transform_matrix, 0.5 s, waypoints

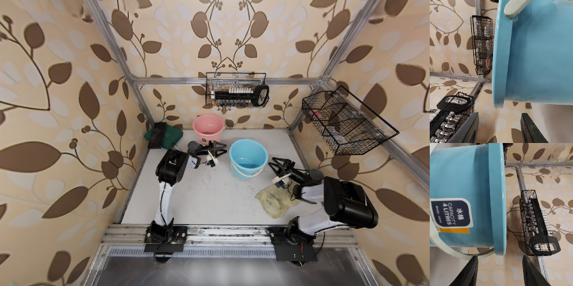R 317 -248 178, 61 79 5, 0 -6 100, 47. L 409 11 173, 2 -99 11, -6 -11 -99, 46. Camera -55 64 798, 63 1 -78, 1 -100 0
right matrix: -0.795 -0.002 0.607 0.317 0.606 -0.061 0.793 -0.248 0.036 0.998 0.050 0.178; gripper: 0.047
left matrix: -0.998 -0.061 0.021 0.409 -0.014 -0.109 -0.994 0.011 0.063 -0.992 0.108 0.173; gripper: 0.046

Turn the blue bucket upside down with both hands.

right matrix: -0.789 -0.006 0.614 0.335 0.614 -0.056 0.788 -0.223 0.030 0.998 0.048 0.177; gripper: 0.046
left matrix: -0.998 -0.058 0.026 0.408 -0.020 -0.108 -0.994 -0.020 0.061 -0.992 0.107 0.175
